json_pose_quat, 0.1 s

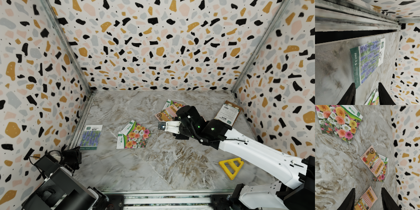R 299 -31 221, 61 35 -72, 79 -12 61, 40. L 234 472 63, 80 9 -59, 59 4 80, 33. Camera -55 61 795, 64 -2 -77, -1 -100 1
{"right": {"position": [0.299, -0.031, 0.221], "rotation": [0.098, 0.655, 0.655, 0.364], "gripper": 0.040}, "left": {"position": [0.234, 0.472, 0.063], "rotation": [0.297, 0.606, 0.656, 0.340], "gripper": 0.033}}

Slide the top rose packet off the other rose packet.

{"right": {"rotation": [0.098, 0.655, 0.655, 0.363]}, "left": {"position": [0.224, 0.460, 0.071], "rotation": [0.305, 0.610, 0.660, 0.316], "gripper": 0.034}}
